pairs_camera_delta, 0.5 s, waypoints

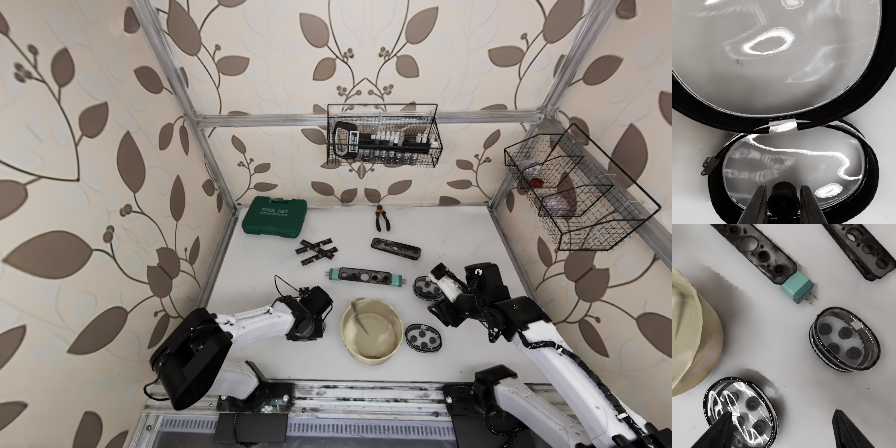R 288 219 778, -32 18 93, 81 -46 37, 60. L -88 333 868, 2 47 88, 100 -7 2, 20. Camera 887, -4 -66 -75

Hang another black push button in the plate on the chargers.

R: rotation rx=-0.1 ry=+0.0 rz=+0.0 grip=-1 | L: position x=+23 y=-70 z=-26 rotation rx=+6.5 ry=+12.0 rz=+5.4 grip=-3
